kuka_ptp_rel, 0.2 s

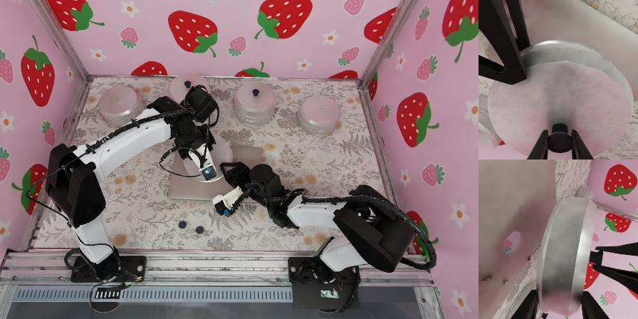R joints 48 82 23 38 2 -105, 267 -24 116, 66 66 -35, 5 43 90, 42. L joints -40 105 93 -63 1 115, 309 47 147, 18 -19 -96, -40 88 -25, 23. Camera -144 -49 891, 50 -1 -87, 0 -100 2

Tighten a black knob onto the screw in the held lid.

R: PTP_REL {A1 -0.13, A2 -0.06, A3 -0.02, A4 0.00, A5 -0.12, A6 -0.04}
R: GRIP(26.7)
L: PTP_REL {A1 0.09, A2 0.12, A3 0.19, A4 -0.20, A5 0.07, A6 -0.24}
L: GRIP(15.8)
